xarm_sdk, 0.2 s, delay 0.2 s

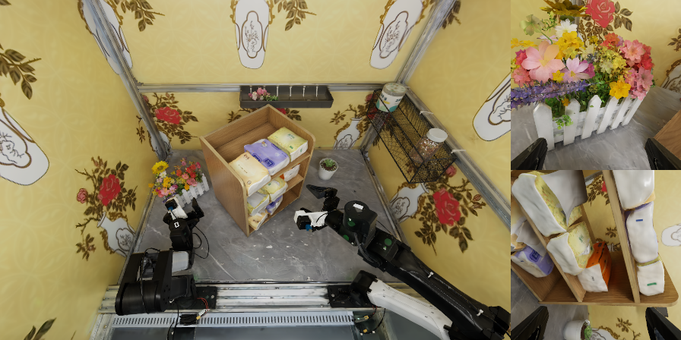R 237 -112 298, 78 57 -26, 39 -12 91, 89. L 323 359 125, 95 26 -15, 29 -94 20, 89. Camera -128 58 902, 63 0 -77, -1 -100 -1
right.set_servo_cartesian([237.2, -112.1, 298.0, 105.9, -18.6, 120.9])
right.set_gripper_position(850)
left.set_servo_cartesian([322.8, 358.8, 125.1, 127.7, -75.4, 68.3])
left.set_gripper_position(850)

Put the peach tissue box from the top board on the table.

right.set_servo_cartesian([209.9, -77.5, 327.0, 104.1, -8.9, 124.7])
